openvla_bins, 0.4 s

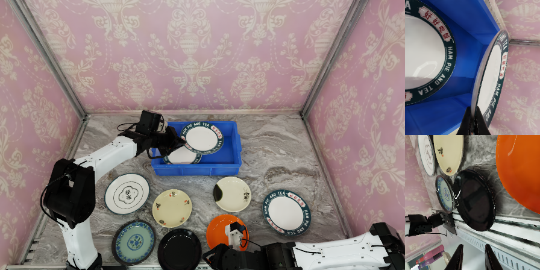R 19 377 711, -69 23 69, 64 65 42, 26. L -78 30 924, 68 9 72, 55 -71 -44, 5. Camera 887, -1 -63 -78

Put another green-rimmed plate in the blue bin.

128 128 128 128 128 128 74 144 139 163 137 144 145 0
